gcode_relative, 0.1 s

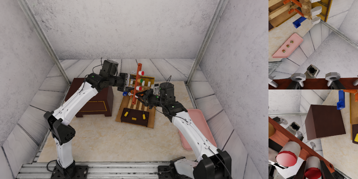R 326 -91 317, 50 81 -32, -15 -28 -95, 24. L 393 -65 352, 36 -78 -51, 69 -15 71, 48. Camera -129 -73 881, 67 1 -74, 0 -100 -1

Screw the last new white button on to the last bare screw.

T1 G91 G1 X0.0 Y0.0 Z0.0 A-0.1 B-0.2 C0.1 S19.9
T2 G91 G1 X0.0 Y0.0 Z0.0 A0.0 B0.0 C0.0 S4.8
